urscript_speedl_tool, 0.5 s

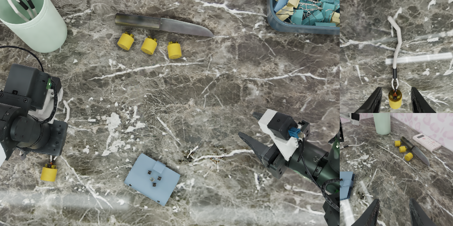R 168 615 72, -69 48 54, 62 0 79, 44. L -235 703 58, 0 100 0, 98 0 -18, 43. Camera 768, 2 99 16, 100 -2 0

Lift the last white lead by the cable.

speedl(in_tool([0.000, 0.000, 0.000, 0.00, 0.00, 0.00]), a=5) # right
rq_move(135) # right
speedl(in_tool([0.000, -0.001, 0.000, 0.00, 0.00, 0.00]), a=5) # left
rq_move(133) # left
